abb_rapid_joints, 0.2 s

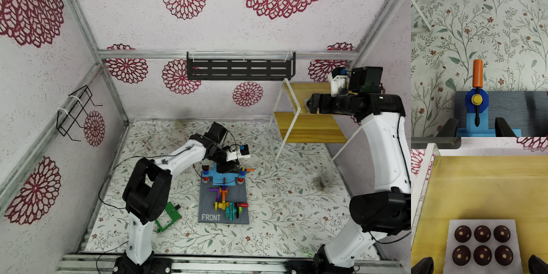R joints -7 104 122 -57 -7 -4, 484 -340 369, 78 1 -63, 1 -100 -1, 92. L joints -33 116 91 -38 38 49, 347 -41 143, -2 -71 -70, -100 3 -1, 33. Camera -74 76 833, 65 2 -76, 2 -100 -1
T_ROB_R: MoveAbsJ [-7.1,103.9,121.6,-57.4,-7.0,-3.8], vmax, fine, tool0;
T_ROB_R: g_MoveTo 91.7;
T_ROB_L: MoveAbsJ [-32.7,115.7,91.1,-37.9,37.7,49.0], vmax, fine, tool0;
T_ROB_L: g_MoveTo 33.4;

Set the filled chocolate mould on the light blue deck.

T_ROB_R: MoveAbsJ [-7.3,105.2,123.1,-57.7,-7.1,-3.8], vmax, fine, tool0;
T_ROB_R: g_MoveTo 91.9;
T_ROB_L: g_MoveTo 32.1;
